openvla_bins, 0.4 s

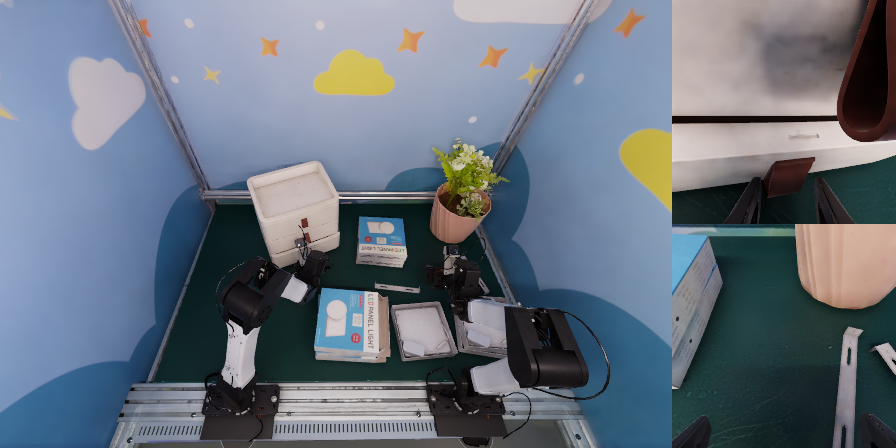R 366 153 953, 3 -29 96, 100 0 -3, 93. L -92 123 1028, -7 -36 93, 94 -35 -6, 35. Camera 897, 1 -65 -76

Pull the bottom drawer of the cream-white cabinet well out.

128 128 128 128 128 128 255 129 129 128 128 128 128 96
